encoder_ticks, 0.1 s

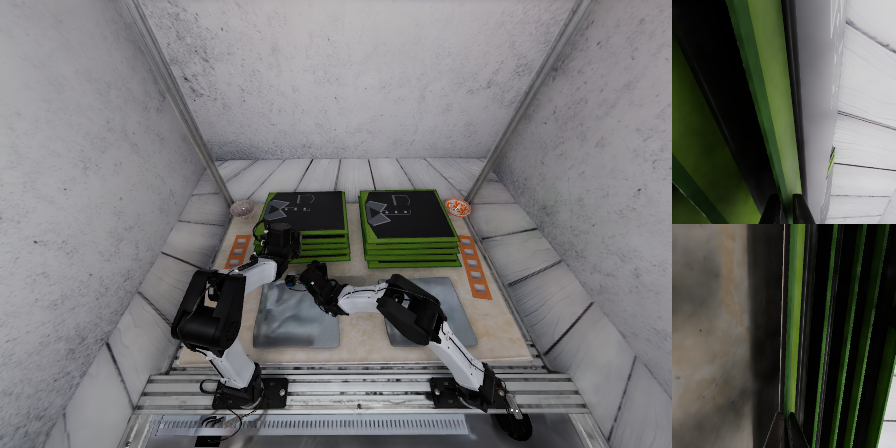R joints 60 138 87 21 41 -66, 399 147 45, 90 22 -37, 37 5 93, 4. L joints -12 101 53 18 -1 -91, 480 212 114, 85 -16 -51, 50 -9 86, 6. Camera -59 61 801, 66 0 -75, 0 -100 -1
2725,3614,3034,2282,2512,1298,4,1914,3199,2649,2252,2040,1016,6

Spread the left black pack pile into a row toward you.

2743,3600,3002,2292,2532,1308,0,1917,3187,2656,2226,2049,994,2
